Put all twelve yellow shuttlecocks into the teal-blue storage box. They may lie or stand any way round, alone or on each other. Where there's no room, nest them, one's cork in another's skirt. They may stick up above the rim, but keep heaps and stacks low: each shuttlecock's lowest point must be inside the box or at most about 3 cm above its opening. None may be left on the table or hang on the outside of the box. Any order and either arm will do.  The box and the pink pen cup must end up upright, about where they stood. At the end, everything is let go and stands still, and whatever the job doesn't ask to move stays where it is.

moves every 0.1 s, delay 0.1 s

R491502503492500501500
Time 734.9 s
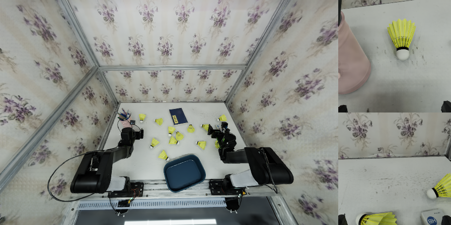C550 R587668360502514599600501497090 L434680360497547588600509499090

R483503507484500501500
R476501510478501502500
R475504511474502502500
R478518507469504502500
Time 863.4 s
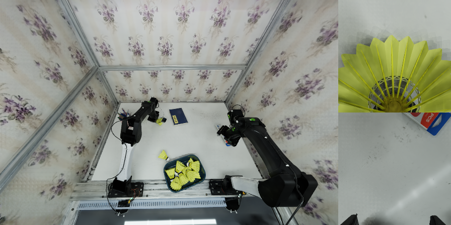C550 R587660327500598519572513431067 L469695389509598518462521410025

L502466494499503500490
L505462484498504500490
L509463473496506499490
L513474461494507499490
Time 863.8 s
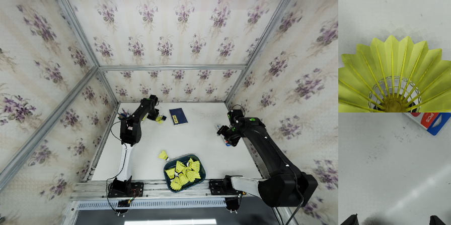C550 R587660327500598519572513431067 L469687388510598519461521410025

L516485455493507500490
L520497452492508500490
L521501454492508500490
L519501457493507499490
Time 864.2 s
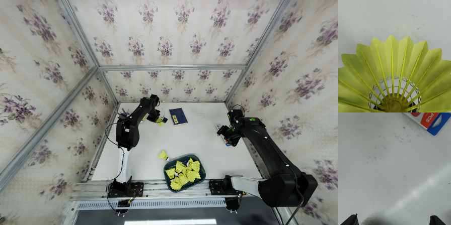C550 R587660327500598519572513431067 L473680376511599513455516412025

L518499458494507499490
L518498458494507498490
L519498458495507498490
L519499457495506498490
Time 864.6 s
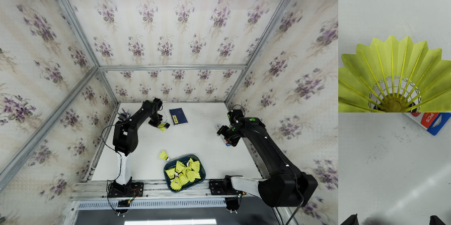C550 R587660327500598519572513431067 L478678363512599506449511415025

L519500457494506498490
L519499459494506498490
L519499459494505498490
L518501456493505498490
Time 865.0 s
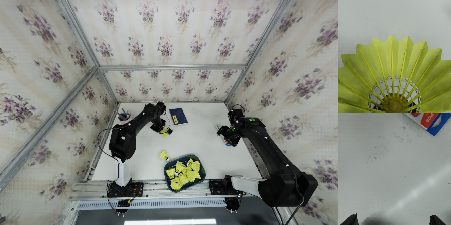C550 R587660327500598519572513431067 L484677350514599501442509419025

L517501454493505498490
L517500454493505498490
L517500455493504499490
L517500455493504499490
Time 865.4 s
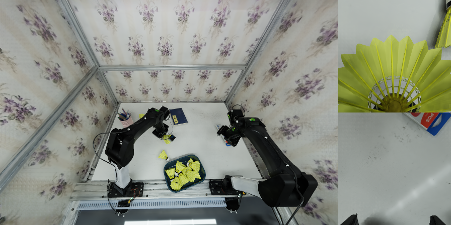C550 R587660327500598519572513431067 L490675337516599495436507423025

L516501454492504499490
L514501453492504499490
L514501454492504499490
L514500454492504499490
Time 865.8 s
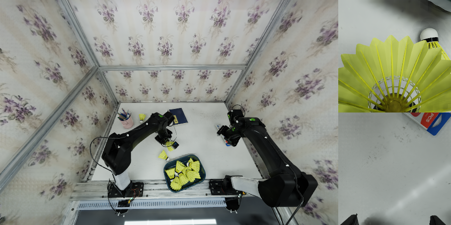C550 R587660327500598519572513431067 L496673324518598490431505428025

L515500454491504499490
L515501453491503499490
L514501453491503499490
L513501453491503499490
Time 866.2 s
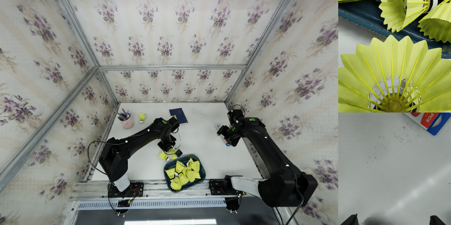C550 R587660327500598519572513431067 L501672311519597484426503433025

L514500454492503499490
L514501454492503499490
L514501454492503499490
L514501455492503498490
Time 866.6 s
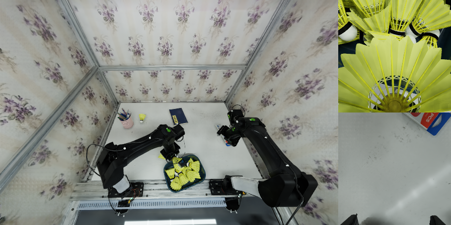C550 R587660327500598519572513431067 L506670298520595478422502438025

L515500457492503498490
L513511465494502498490
L511520474495500499490
L507521485496498500490
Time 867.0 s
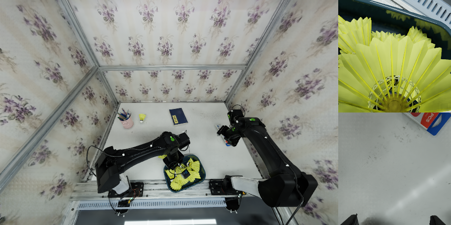C550 R587660327500598519572513431067 L510670285520594471418500442025

L506521493498498499490
L506521497
L504524497
L504521497
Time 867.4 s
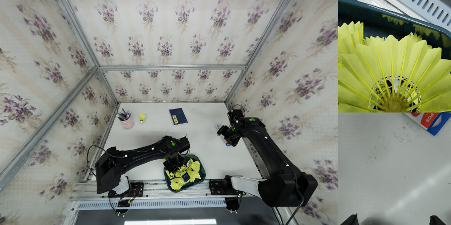C550 R587660327500598519572513431067 L510675283521593471419500442025

L505519498
L504519497
L503517497
L502518496
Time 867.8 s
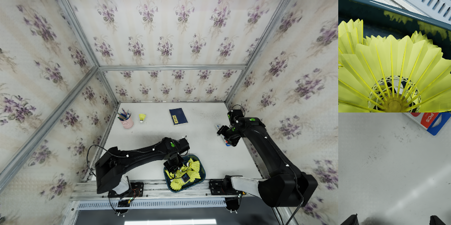C550 R587660327500598519572513431067 L511678284523593472419502441025

L502519496497499502490
L501521495497499502490
L500519495497500503490
L501515495497500502490
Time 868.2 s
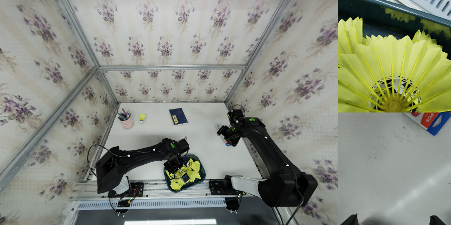C550 R587660327500598519572513431067 L511680284523593472419502441025

L501513496497500502490
L501512495497500502490
L500512495497500502490
L500512495497500503490
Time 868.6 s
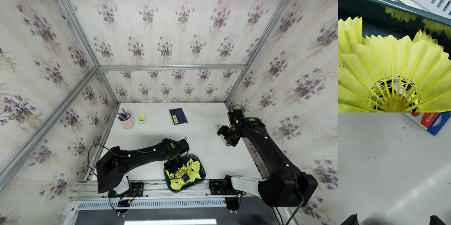C550 R587660327500598519572513431067 L511681284523593471419502441025

L499511496498500502490
L500507497
L500502499
hold
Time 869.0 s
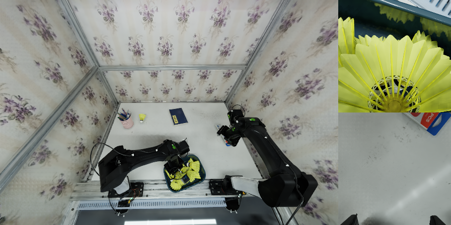C550 R587660327500598519572513431067 L511684283521593470419499441025

hold
hold
hold
L500500500500500500532
L500500500500500500532
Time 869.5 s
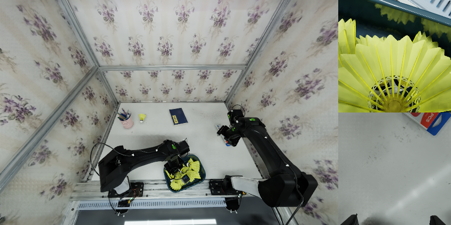C550 R587660327500598519572513431067 L511684282522593469419499441030

L500500500500500500521
hold
hold
hold
